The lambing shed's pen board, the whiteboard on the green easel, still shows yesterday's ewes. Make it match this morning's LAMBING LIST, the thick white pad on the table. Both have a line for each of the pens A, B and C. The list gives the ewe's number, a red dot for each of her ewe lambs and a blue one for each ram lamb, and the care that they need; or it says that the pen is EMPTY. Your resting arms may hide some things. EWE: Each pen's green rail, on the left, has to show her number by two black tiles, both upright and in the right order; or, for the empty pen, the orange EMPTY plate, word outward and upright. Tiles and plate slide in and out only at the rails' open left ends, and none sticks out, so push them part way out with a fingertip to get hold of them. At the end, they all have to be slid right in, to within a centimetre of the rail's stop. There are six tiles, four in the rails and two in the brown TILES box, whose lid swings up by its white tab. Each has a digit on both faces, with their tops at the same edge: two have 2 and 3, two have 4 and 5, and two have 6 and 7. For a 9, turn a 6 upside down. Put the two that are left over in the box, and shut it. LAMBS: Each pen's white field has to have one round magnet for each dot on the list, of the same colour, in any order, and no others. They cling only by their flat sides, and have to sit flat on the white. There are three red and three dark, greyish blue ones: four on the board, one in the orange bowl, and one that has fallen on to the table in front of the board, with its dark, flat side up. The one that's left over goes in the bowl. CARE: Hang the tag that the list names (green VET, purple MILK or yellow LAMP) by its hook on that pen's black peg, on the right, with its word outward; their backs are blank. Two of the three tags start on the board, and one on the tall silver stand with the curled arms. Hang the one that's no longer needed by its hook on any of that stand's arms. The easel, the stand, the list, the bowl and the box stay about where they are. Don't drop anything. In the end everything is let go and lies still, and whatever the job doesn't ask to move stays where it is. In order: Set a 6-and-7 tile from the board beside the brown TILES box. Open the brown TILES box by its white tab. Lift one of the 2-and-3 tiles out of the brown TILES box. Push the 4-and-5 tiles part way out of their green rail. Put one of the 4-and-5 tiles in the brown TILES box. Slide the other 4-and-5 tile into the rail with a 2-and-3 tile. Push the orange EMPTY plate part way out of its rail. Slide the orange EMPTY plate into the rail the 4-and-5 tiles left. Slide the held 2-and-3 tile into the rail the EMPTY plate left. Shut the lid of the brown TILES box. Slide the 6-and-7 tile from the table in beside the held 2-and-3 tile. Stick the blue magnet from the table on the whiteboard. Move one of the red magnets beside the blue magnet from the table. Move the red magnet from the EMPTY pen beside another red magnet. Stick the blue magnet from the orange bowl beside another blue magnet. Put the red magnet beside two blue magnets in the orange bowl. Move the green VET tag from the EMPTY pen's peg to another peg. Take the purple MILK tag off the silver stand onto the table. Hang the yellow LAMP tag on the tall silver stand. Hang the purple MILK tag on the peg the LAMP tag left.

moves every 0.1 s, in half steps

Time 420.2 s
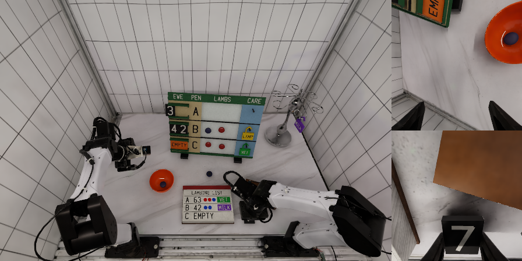C550 R555718316500600500600500501043 L432679367521587545514543411081

R502504500
R502504498
R502502498
hold
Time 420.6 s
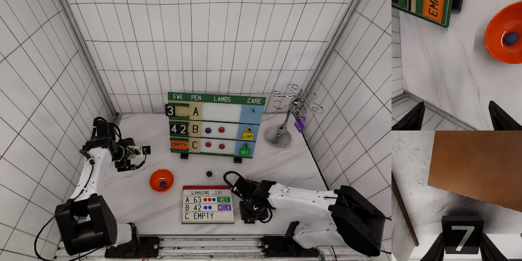C550 R555718316501600500600499500043 L432679367521587545514543411081

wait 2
R502474498 L521488491505512495500
R502448498 L540476480511524492500
R484406502504494518490 L578454463522544485500
R465374509511488535490 L608438447531560480500
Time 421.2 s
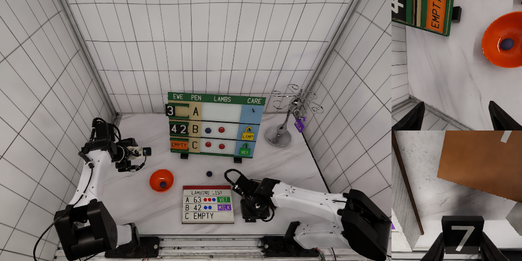C550 R554711316497600502600503501043 L437675365529583549507549413081

R448372507518478554490 L628428436539572474500
R442384502519468564490 L638426432542576470500
R437400499522460570490 L634428431544576466500
R426400502526454573490 L634428429543576464500
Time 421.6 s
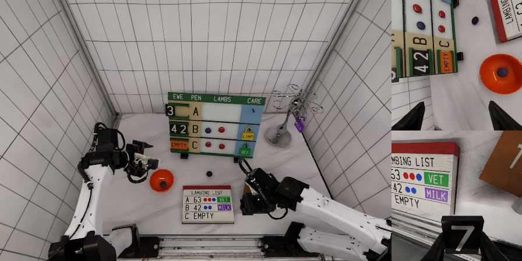C550 R548695318467594512594531513043 L456664356556566550486567427081

R416396506535448578490 L627422428545576463500
R412396506539446579490 L623418428547576461500
R412394506545442579490 L615414428549574459505
R412386506551440578490 L607414427549574457505
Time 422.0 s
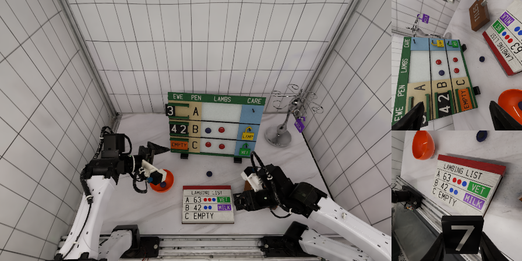C550 R538683319435575516574556537043 L474653345582544536477583450084

R414376504557438579490 L599414428549574457500
R416368504563438578490 L593412427549574459500
R421362501569438577490 L587416425549574459500
R427356498575438576490 L580418424549574461500
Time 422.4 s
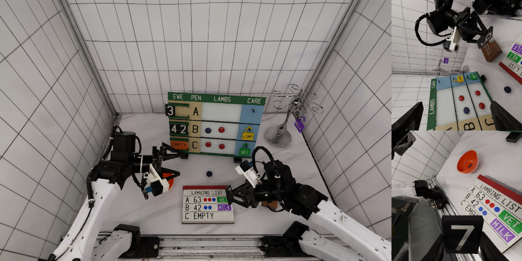C550 R528670321412547511542564565043 L488641335597521509481596477086

R437352495579438574490 L578432435544566468500
R444352492585440571490 L577446443539556474500
R452354488588442569490 L566466463528536482500
R459354483592444568490 L554482480516518488500
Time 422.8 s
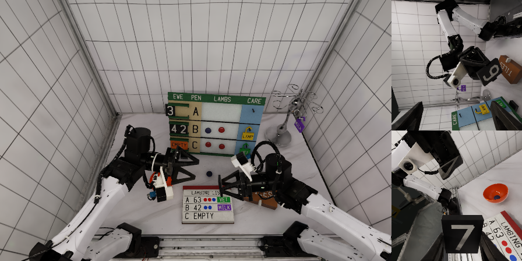C550 R518656323402519498508549587043 L500634325598510483490599498086

R469360480592450564490 L530492498507504493500
R477362477591454562490 L515492506505498495500
R487376476582464553490 L506494511504494497500
R495388476573472544490 L505500509
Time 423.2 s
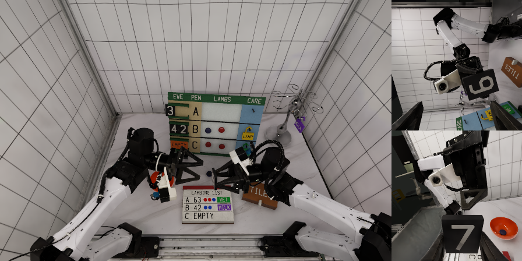C550 R513645324401500483483521596043 L503633325598507481493600501086

R503412475555480533490 L505502507
R505434479542486525490 L505504507
R506454483528490516490 L503504506
R506462487522492513490 L503502504
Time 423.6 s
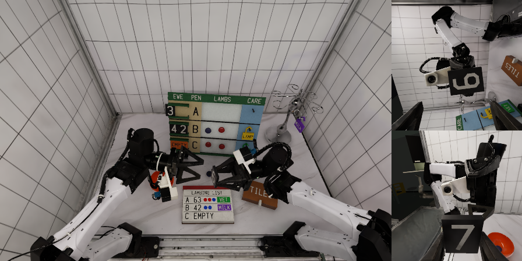C550 R513639322403494477477506597043 L503633326598508483493600501086

R505466489519494509490
R505468491517496510490
R503474494513498508490
R503482495509498505490
